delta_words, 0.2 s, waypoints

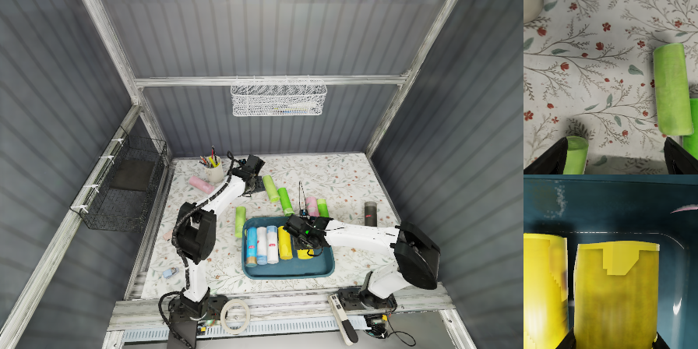R 173 847 343, 2 94 33, 100 -4 4, 48. L -52 776 558, 1 87 48, 97 -13 21, 77. Camera 908, 0 77 63, 100 0 0

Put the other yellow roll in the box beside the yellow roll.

R left 20 down 31 away 8 tipaway 2 tipleft 3 close 44 L right 0 open 1
